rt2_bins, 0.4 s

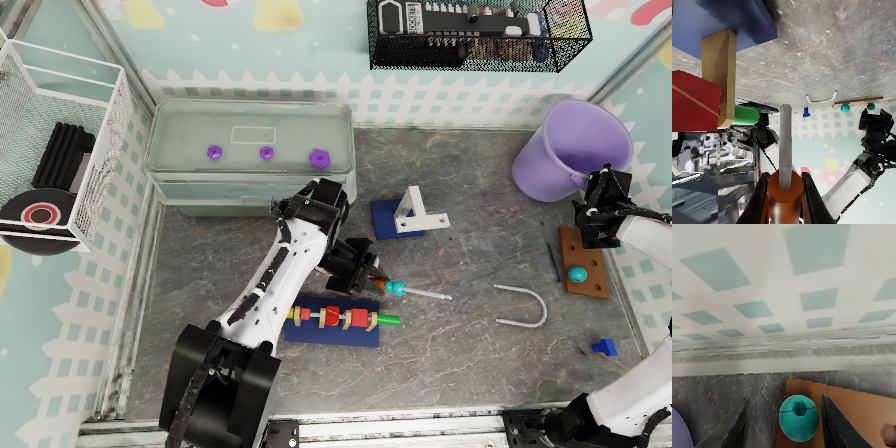R 413 -529 46, 15 -70 -70, -97 2 -24, 50. L 266 51 146, -30 -75 -58, 90 -43 8, 18. Camera 127 179 750, 40 -8 -91, -4 -100 7

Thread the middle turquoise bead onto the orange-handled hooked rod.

0 129 128 129 129 128 129 116 128 128 128 128 128 128 255
